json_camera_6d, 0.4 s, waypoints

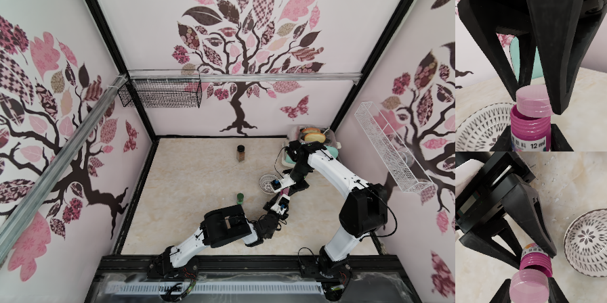R 266 175 812, -17 75 64, -37 -65 66, 34. L 250 207 844, 52 -68 53, 85 48 -22, 33. Camera 885, -2 -65 -76
{"right": {"position": [0.266, 0.175, 0.812], "rotation": [-0.911, 0.125, -0.394, -0.374, -0.652, 0.659], "gripper": 0.034}, "left": {"position": [0.250, 0.207, 0.844], "rotation": [0.104, -0.559, -0.822, 0.850, 0.480, -0.219], "gripper": 0.033}}

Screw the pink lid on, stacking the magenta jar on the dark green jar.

{"right": {"position": [0.262, 0.170, 0.812], "rotation": [-0.907, 0.126, -0.402, -0.376, -0.673, 0.637], "gripper": 0.018}, "left": {"position": [0.250, 0.208, 0.844], "rotation": [0.107, -0.560, -0.821, 0.849, 0.481, -0.217], "gripper": 0.028}}
